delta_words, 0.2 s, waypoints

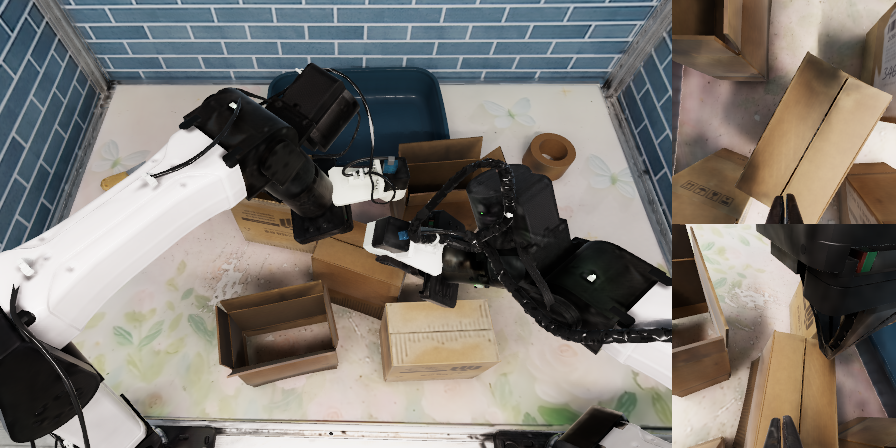R 56 512 229, -75 59 30, 21 -23 95, 0. L -3 521 288, 38 92 11, 14 6 -99, 0. Camera 715, -2 88 48, 100 2 0

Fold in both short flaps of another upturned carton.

R right 3 up 1 ccw 1 L right 2 up 1 away 1 tipright 1
